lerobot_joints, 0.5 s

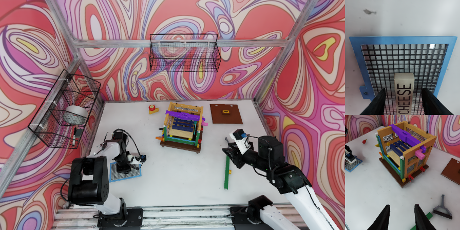R joints 20 40 46 -40 -17 -10, 219 -177 259, 67 54 -51, 62 -78 -1, 34. L joints 2 90 45 -45 -1 83, 234 313 21, 0 0 -100, -98 -18 0, 48. Camera -119 63 905, 63 -1 -77, -2 -100 -1
{"right_j1.pos": 19.6, "right_j2.pos": 39.6, "right_j3.pos": 46.4, "right_j4.pos": -40.2, "right_j5.pos": -16.6, "right_j6.pos": -10.4, "right_grip.pos": 37, "left_j1.pos": 1.6, "left_j2.pos": 89.6, "left_j3.pos": 44.7, "left_j4.pos": -44.9, "left_j5.pos": -0.6, "left_j6.pos": 82.8, "left_grip.pos": 53}

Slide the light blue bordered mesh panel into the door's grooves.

{"right_j1.pos": 19.6, "right_j2.pos": 39.6, "right_j3.pos": 46.4, "right_j4.pos": -40.3, "right_j5.pos": -16.6, "right_j6.pos": -10.4, "right_grip.pos": 37, "left_j1.pos": 1.3, "left_j2.pos": 89.9, "left_j3.pos": 44.1, "left_j4.pos": -44.0, "left_j5.pos": -0.4, "left_j6.pos": 82.6, "left_grip.pos": 53}
